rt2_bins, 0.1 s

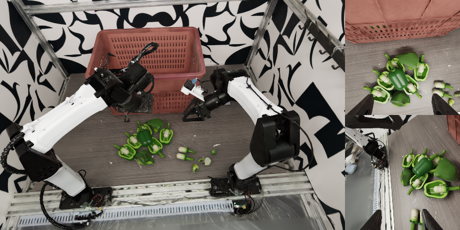R 224 -116 235, -14 85 -50, 85 -16 -50, 51. L 259 58 269, 46 -10 -88, -14 -99 4, 75. Camera -186 -45 841, 57 -3 -82, -7 -100 -2

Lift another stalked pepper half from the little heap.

0 128 128 128 128 128 128 114 126 127 119 128 131 137 51
